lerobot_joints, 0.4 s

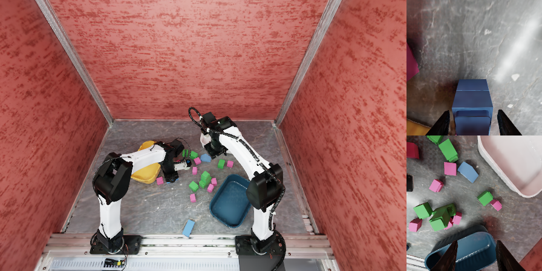R joints 30 109 109 -81 8 -4, 349 -129 203, 21 -5 -98, 54 -83 15, 46. L joints -32 116 82 -56 0 34, 311 105 33, -2 1 -100, -92 -39 1, 55. Camera -114 -64 906, 63 0 -78, 0 -100 0
{"right_j1.pos": 29.9, "right_j2.pos": 109.1, "right_j3.pos": 109.5, "right_j4.pos": -80.8, "right_j5.pos": 7.7, "right_j6.pos": -4.1, "right_grip.pos": 48, "left_j1.pos": -32.2, "left_j2.pos": 116.5, "left_j3.pos": 82.0, "left_j4.pos": -56.3, "left_j5.pos": 0.1, "left_j6.pos": 34.5, "left_grip.pos": 58}

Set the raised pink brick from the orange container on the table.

{"right_j1.pos": 29.9, "right_j2.pos": 109.1, "right_j3.pos": 109.5, "right_j4.pos": -80.8, "right_j5.pos": 7.7, "right_j6.pos": -4.1, "right_grip.pos": 47, "left_j1.pos": -29.8, "left_j2.pos": 111.6, "left_j3.pos": 86.8, "left_j4.pos": -63.1, "left_j5.pos": 0.8, "left_j6.pos": 33.5, "left_grip.pos": 59}
